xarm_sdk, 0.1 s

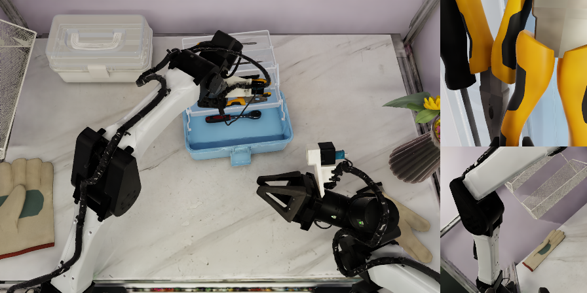R 193 -80 245, 26 95 18, 75 -8 -66, 30. L 490 8 104, 45 -11 -89, -89 6 -45, 12. Camera 1 4 855, 41 0 -91, 0 -100 0
right.set_servo_cartesian([192.8, -79.7, 244.8, -74.9, -47.0, -26.3])
right.set_gripper_position(275)
left.set_servo_cartesian([490.1, 8.4, 103.8, -152.9, -3.8, -95.8])
left.set_gripper_position(108)

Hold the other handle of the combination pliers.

right.set_servo_cartesian([192.7, -79.6, 244.5, -74.9, -47.0, -26.3])
right.set_gripper_position(286)
left.set_servo_cartesian([488.8, 10.0, 102.0, -153.1, -2.9, -96.1])
left.set_gripper_position(0)
